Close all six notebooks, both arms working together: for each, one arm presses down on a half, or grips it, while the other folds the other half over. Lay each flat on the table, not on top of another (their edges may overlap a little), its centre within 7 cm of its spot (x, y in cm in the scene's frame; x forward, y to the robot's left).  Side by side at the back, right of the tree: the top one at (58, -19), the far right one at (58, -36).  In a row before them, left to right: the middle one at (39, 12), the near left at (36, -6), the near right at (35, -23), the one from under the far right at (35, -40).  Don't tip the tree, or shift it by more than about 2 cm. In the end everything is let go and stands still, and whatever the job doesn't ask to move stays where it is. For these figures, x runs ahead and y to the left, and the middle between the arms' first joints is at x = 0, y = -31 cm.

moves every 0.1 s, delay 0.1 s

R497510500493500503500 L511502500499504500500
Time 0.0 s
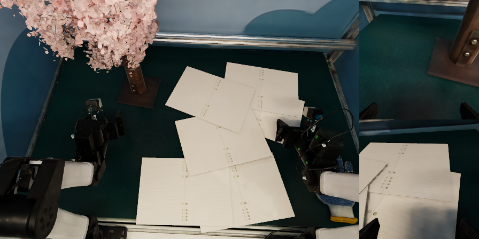C562 R601679349500542591600507497093 L439679353491539592599499510093

R494519500485501506500 L522505499497507500500
R491518507482501507491 L534506500496511500493
R489512514482500508491 L542506501495514501493
R490509513484500507495 L537504502495512501500
R489509511483500507492 L538501506496513501494
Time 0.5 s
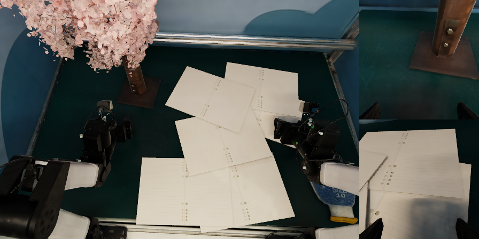C562 R599682353497556583599514495084 L450682352502544590600499498086

R487508510482500507493 L540499509496513501494
R485505512482500507500 L543499510496513501500
R484502512482500507492 L545500511494513502494
R483502510481500507492 L544503512492513502494
R483503508481500506495 L541503511491512503500
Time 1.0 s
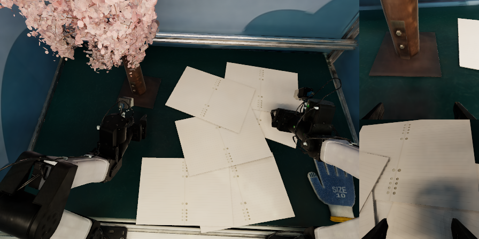C562 R594682360492569572598520492070 L468680355517548586598499481075

R481503506481501506491 L540504513490512503494
R480503504480501506491 L541505513489511504494
R481503503480501505495 L539506513489510504500
R481503501479501505491 L539506514488510505494
R481503499478502505491 L538507515487510506494
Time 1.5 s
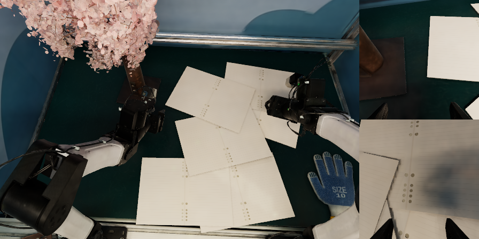C562 R588680366488581558596524488057 L484679361527556578595500468067

R481504496479502504495 L535507515487509506500
R479503494479502504491 L534508516486508506494
R479504491478502503491 L533509516485508507494
R480503491479502503495 L530509515485507507500
R479504489477502503500 L529508517484506508500
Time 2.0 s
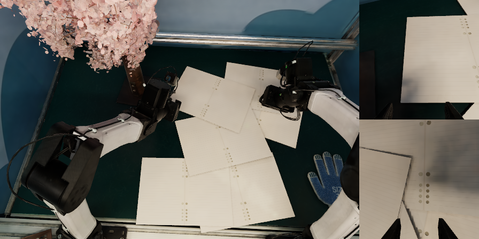C562 R581679369485589542595524482044 L498678369531565569591500459058

R476506486475503502500 L528508517482506508500
R482507485479503502500 L519509511485504507500
R480511480478503501500 L515511508483504508500
R480515476476503500500 L511514507481503509500
R478518480476503499500 L512515514480503510500
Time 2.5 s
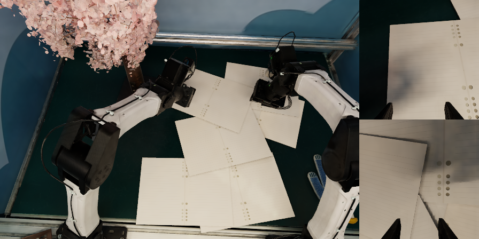C562 R572680369484596521594521474044 L509677380528578556589500455058

R476522478476502498500 L508517512479502510500
R479522480481501498500 L499525505478501510500
R483519487486499499500 L492533501478501510500
R491511491491500500500 L490533502483500508500
R496504494495500500500 L488530508488499505500
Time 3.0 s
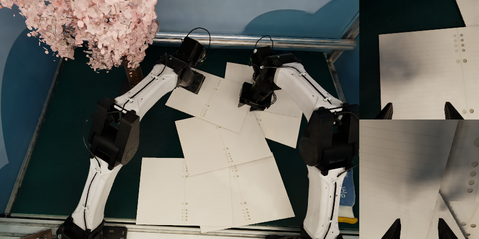C562 R564688367485599505595516472044 L515680388523587544588500453058

R499500493496501500500 L488531505492499504500
R499500494496500500500 L490532501495499502500
R500500494496501500500 L494529496495500502500
R500500494497500500500 L497527495496501501500
R500501496 L500525493495502501500
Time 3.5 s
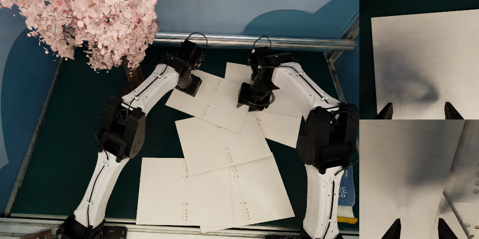C562 R563688366485599503595515471044 L512690390519591538589500455058

R500501497 L502528488493502502500
R500501498 L502527487493502502500
L501529485492502503500
L499529484491502503500
L499531482490502503500
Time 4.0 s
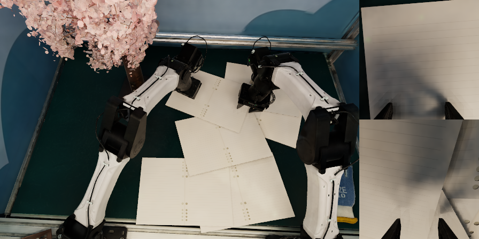C562 R563688365485599501594515471044 L512693389519591536589499454058

L499533480489502503500
L499535478488502503500
L499538476487503504500
L499540474486503504500
L499542472486503504500
L499542472486503504500
L499542473486503504500
L499542473486503504500
L499542473486503504500
L499542472486503504500
L499542473486503504500
L499542472486503504500
L499542472486503504500
L499542473486503504500
R504502497 L499543473486503504500
R508503495500498500500 L499544472486503504500
R507507494 L499543473486503504500
R505507495 L498543473486503504500
R504505498 L499543473486503504500
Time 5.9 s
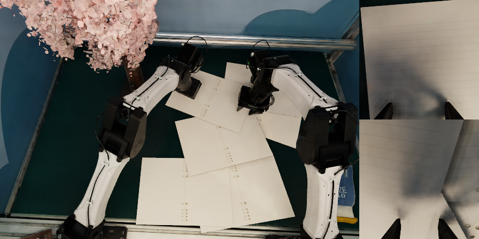C562 R564691364485599499595514472044 L512693389519591536589499454058

R504505499 L499543472486503504500
R504508498 L498544473486503504500
R504510497500499500500 L498544472486503504500
R505513496499499499500 L499544472486503505500
R505516495 L499544472486503505500
